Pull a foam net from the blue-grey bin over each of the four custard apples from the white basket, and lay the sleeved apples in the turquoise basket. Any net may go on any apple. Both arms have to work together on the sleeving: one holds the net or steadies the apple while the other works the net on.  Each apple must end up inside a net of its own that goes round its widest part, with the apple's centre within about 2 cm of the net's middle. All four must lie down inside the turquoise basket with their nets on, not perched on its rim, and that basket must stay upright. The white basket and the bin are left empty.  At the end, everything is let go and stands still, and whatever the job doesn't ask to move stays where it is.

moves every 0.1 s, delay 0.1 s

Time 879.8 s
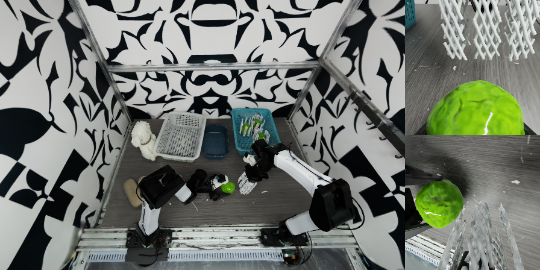C551 R552700340458590489590543510011 L535719340593536513514499401067

R483482505503500514500
R484484505503499513500
R484485505502500513500
R485487504502500513500
R486488503501500512500
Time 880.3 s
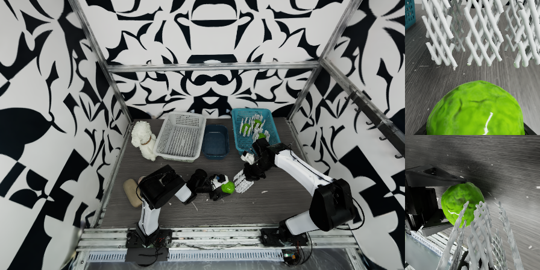C551 R548698342448585490584553510011 L535719340593536513514499401067

R490490502501500510500
R493491501501500507500
R495493500500500505500
R496493500501499504500
R496494500501499504500
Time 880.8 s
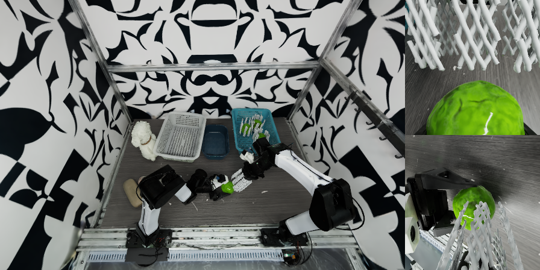C551 R546697342444582490582557510011 L535719340593536513514499401067

R496494500501500503500
R497495500
R498495500
R499496500
R499497500
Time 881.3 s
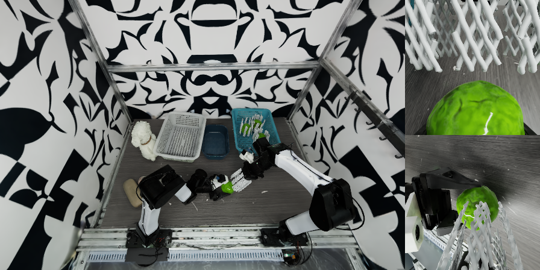C551 R546696342443581489581558510011 L535719340593536513514499401067

R500497500
R500497500
hold
hold
hold
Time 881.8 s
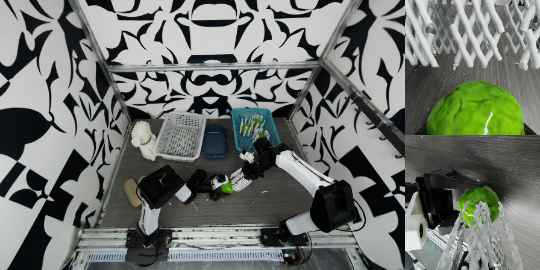C551 R546695342442581491580559511011 L535719340593536513514499401067

hold
R499501500501497500517
R498502500503495501517
R497503500505492501510
R497504500506491501500
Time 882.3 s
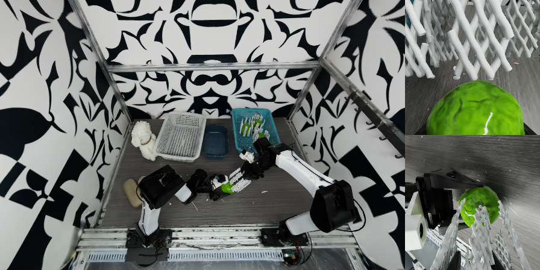C551 R545695342442581491580559514027 L535719340593536513514499401067

R496505500506490501500
R496506500506489501500
R495506499506489501500
R495507498506488500500
R495507498504491500500
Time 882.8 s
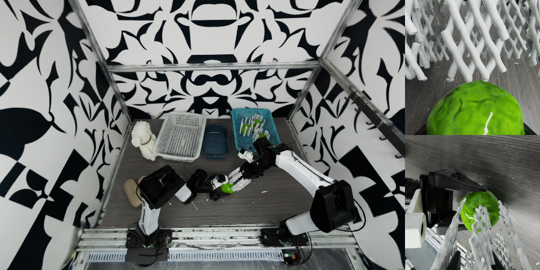C551 R545695343442581492577558526027 L535719340593536513514499401067

R497508498502493500500
R498508498501495500500
R498508498500496499500
R498507498500497499500
R498506498
